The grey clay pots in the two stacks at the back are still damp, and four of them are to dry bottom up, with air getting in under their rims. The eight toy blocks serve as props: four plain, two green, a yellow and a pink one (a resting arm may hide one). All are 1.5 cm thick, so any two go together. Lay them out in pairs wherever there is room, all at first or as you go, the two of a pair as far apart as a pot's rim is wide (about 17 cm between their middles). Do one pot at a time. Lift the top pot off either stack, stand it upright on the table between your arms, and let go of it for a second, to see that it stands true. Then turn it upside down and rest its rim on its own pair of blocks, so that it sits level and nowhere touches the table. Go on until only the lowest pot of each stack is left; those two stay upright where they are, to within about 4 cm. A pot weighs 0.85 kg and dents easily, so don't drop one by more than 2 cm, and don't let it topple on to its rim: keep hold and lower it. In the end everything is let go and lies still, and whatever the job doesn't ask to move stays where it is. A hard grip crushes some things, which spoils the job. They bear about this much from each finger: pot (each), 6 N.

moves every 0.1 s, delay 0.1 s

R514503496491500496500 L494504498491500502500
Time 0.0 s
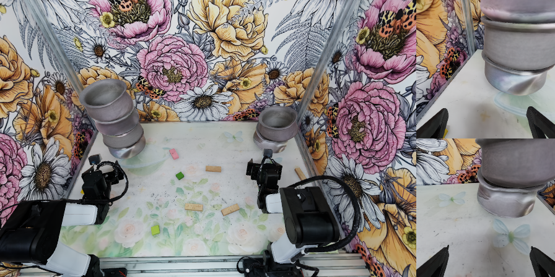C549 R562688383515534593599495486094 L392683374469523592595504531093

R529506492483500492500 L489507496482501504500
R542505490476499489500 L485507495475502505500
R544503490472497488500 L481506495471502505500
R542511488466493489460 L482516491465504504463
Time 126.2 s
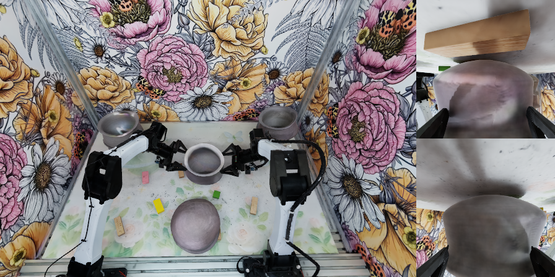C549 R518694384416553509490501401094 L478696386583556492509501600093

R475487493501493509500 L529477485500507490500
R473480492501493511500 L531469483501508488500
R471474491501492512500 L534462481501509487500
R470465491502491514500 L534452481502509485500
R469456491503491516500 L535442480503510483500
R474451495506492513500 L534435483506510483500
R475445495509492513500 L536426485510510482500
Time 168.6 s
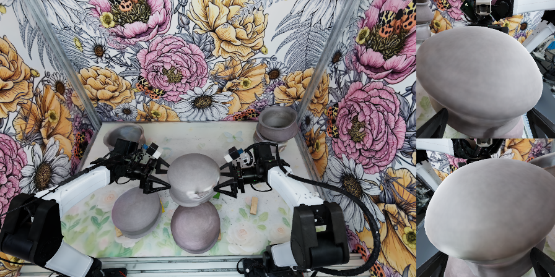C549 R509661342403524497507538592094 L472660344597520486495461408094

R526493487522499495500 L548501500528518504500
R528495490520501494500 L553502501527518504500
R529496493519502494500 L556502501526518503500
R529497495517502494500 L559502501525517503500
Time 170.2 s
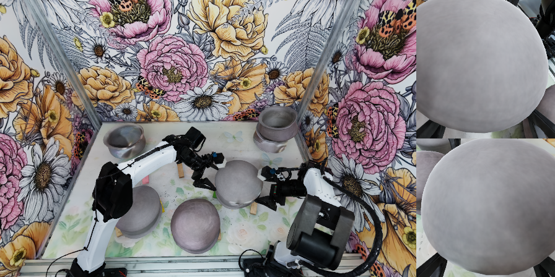C549 R549679343426561528534498594095 L513681355575560471469493405094

R484477501503499511500 L533462480509511484500
R484477501503499511500 L533462480509511484500
R484477501503499511500 L533462480509511484500
R485482502503499511500 L533465481509511483500
R485487503503499511500 L534469482509511483500
R485494502502499511500 L533475483507510483500
R486500501501500511500 L532481484506510483500
R485503500500500511500 L531487484506510483500
R485504499500500511500 L531490485506510483500
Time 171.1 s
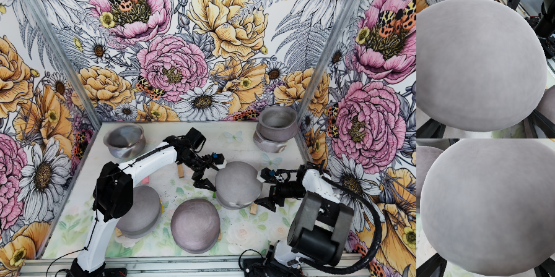C549 R549684343425561527533500594095 L513683355574560472470492405094

R485504500500500511500 L531490486507510483500
R486504501501500511500 L531490487507510482500
R486503501501500511500 L532490488508510482500
R486502501502500511500 L532490488508510482500
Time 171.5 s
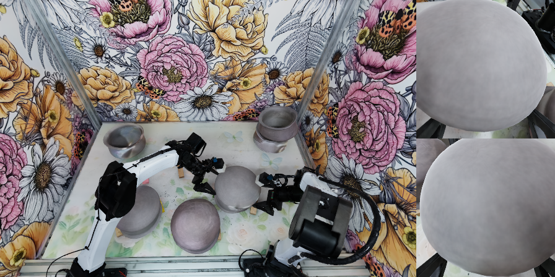C549 R549691343425561526534501594095 L513690354574561471470491405094

R486501500501500510500 L532489488508509482500
R485501500501500510500 L531489488508509482500
R486499498500499509500 L529490487507509485500
R487499496498499508500 L527492487506508487500
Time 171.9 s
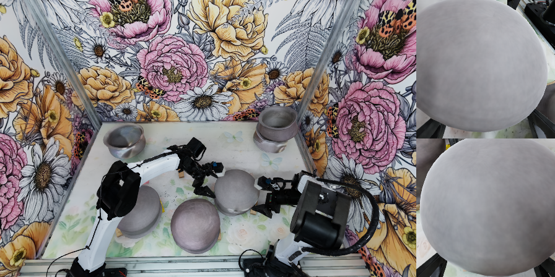C549 R549696343425560526534502594095 L513696354574561471470490405094

R488501493496498506500 L525495486505508490500
R490502490495498504500 L522499485504507493500
R490501488494498503500 L520501484504507494500
R490501488494498502500 L519502484504507495500
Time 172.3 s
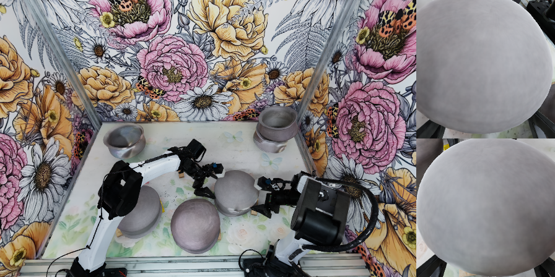C549 R549698343424560526534502594094 L513699354574561471471489405094

R490500488494498503500 L519501484504507495500
R490499488494497503500 L519501484504507495500
R490498489494497503500 L518500485504507495500
R490498489495497503500 L518499485504507495500
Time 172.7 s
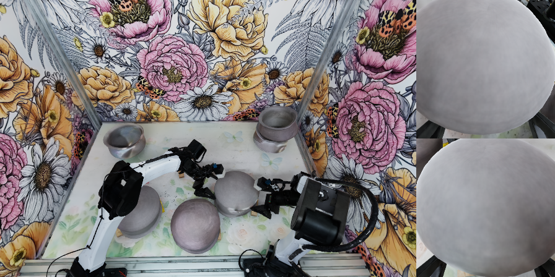C549 R549699343425560526534502594094 L513699354574561470471489405094

R490498489495497503500 L518499485504507495500
R490498489495498503500 L518499485504506495500
R490497489495498503500 L518499485504506495500
R490497489495497503500 L518499485504506495500
R490497489495497503500 L517499485504506495500
R490497489495497504500 L517499485504506495500
R490498489495498503500 L516499486504506496500
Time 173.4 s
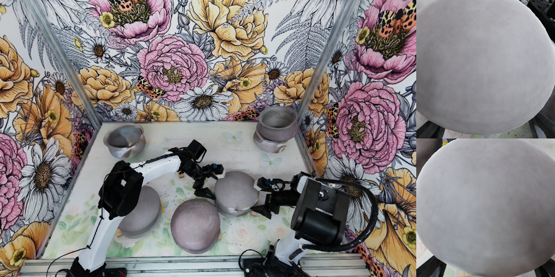C549 R549699343425561526534502594094 L513699354574561470470490405094

R491498489495497503500 L515499487504506496500
R492498488494498502500 L512500489504505497500
R494499488494498501500 L510501492504504498500
R496500488494498501500 L507502494504503499500
R497501488494498500500 L505502496504503499500
R498501488494498499500 L504503497504502500500
R499501489494498499500 L503503497504502500500
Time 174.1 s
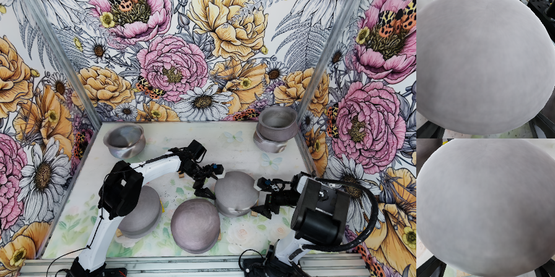C549 R549699343425561526534502594094 L513699354574561470470490405094

R503498487494498499500 L495496500504502500500
R508496486494498499500 L488490502504502500500
R511491485494498500500 L484479504503502500500
R512487487496499500500 L481467505
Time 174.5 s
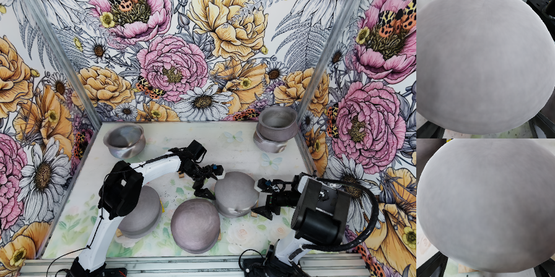C549 R550699341425562524533504594094 L513700353573561469469490406094

R512483490497498499500 L482458509497495501500
R510480491498498498500 L481453515493489501500
R508476495498497497500 L477458520484479504500
R507474497497497496500 L474464523477472507500
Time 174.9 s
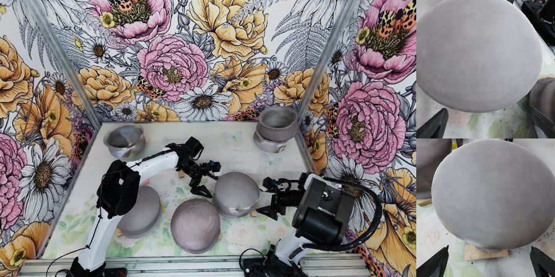C549 R553695340424561523533505594094 L509695355572562468472483405094

R508472503497496492500 L472471525471467509500
R508472507497495490500 L472475527468465509500
R510473514496494486500 L473476527466464509500
R510475518495494483500 L474476527465464508500
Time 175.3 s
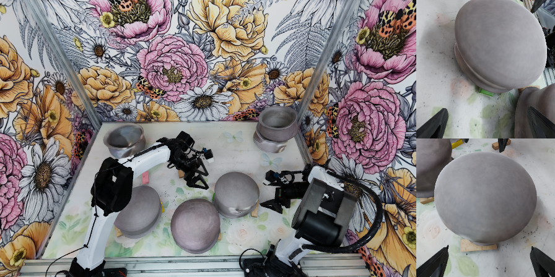C549 R556687344428566521529502596094 L501693361574561472504454411094

R513478524494495480500 L474478527465464508500
R515482526493496478500 L474481526464464508500
R517486528493497476472 L474484526463464508500
R519486528493498475472 L473486526462464508500
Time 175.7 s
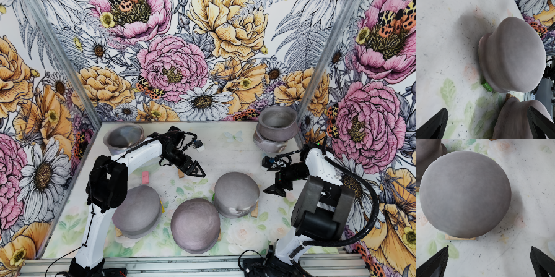C549 R558679355440578516520495598088 L494691369577559477536429439094

R520485529495499475486 L473489526461464507500
R522484530496500474500 L472494526460464507500
R523484530498501474500 L472499525458464507500
R523484530499502473500 L472502525457464507500
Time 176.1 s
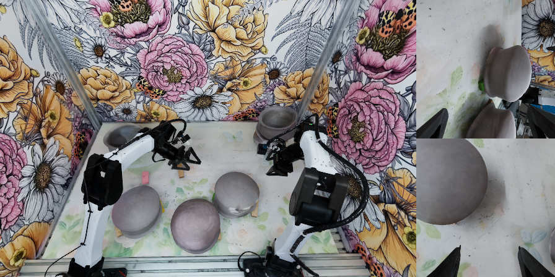C549 R562674367458590514514491599067 L486688376580557483555418484094

R524483531501503474500 L472502525457464506500
R524482532502504474500 L472501525457464505500
R525481534504505474500 L472501525457465505500
R526480535506505474500 L472501525457465504500
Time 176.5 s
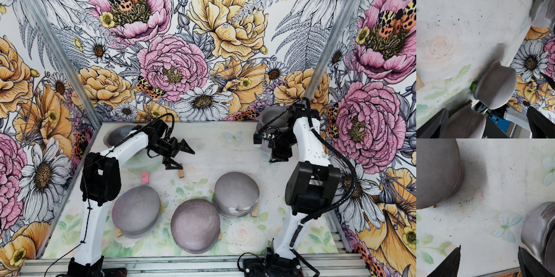C549 R566669379479596517510485598067 L479689383582556488556425535094

R526479535508506474500 L471502524456465503500
R527478536509507475500 L471503522455465503500
R527477538511508475500 L471503523455465502500
R527475540512508476500 L471502523455465502500
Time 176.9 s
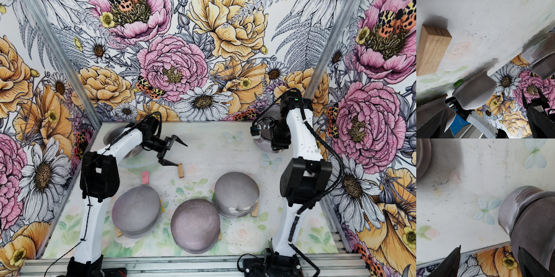C549 R570665390500597524507476597067 L472689390583555493539449577094

R527474541513509476500 L471503522455465501500
R527472543515509477500 L470503521454465500500
R522478530512508482500 L477503514466475500500
R517483517509506488500 L485502507477484500500
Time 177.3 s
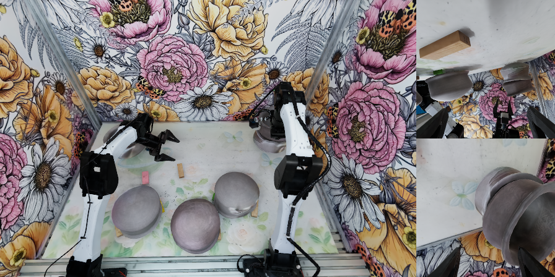C549 R574661402519593533505466594067 L465690397584554499511484598094

R514485509507505492500 L491501502486491501500
R512485508507505494500 L494500500491495501500
R510486508507504495500 L494500500494496501500
R510486508507504495500 L494502500495497501500
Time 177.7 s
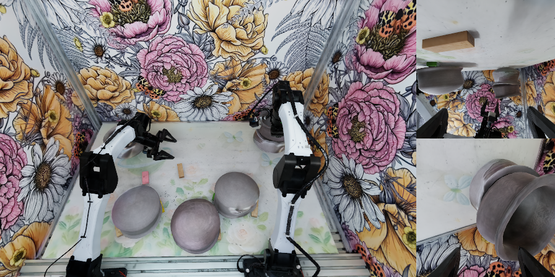C549 R576660403524591533505464593067 L463690398584553499503496600094

R508487507506503496500 L495503500496498501500
R505489505505502497500 L495503500
R503491503504501499500 L495502501
R501496501 L496501501
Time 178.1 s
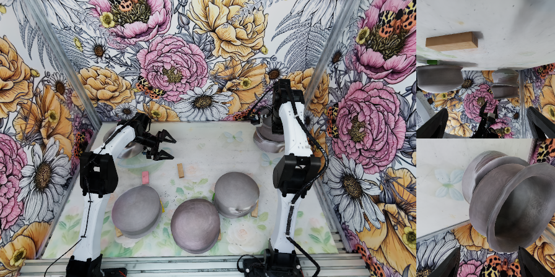C549 R578658405529588537506460591067 L463690398584554499501501600094

R500497499 L498500501
R500498498
R500498497
R499498497
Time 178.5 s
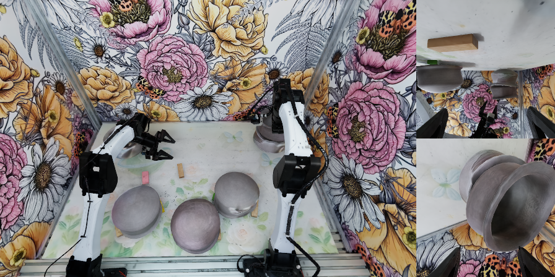C549 R578658406529588538506459591067 L462690398584554499501501600094

R499498497
R499497498
R499497498
R499496499
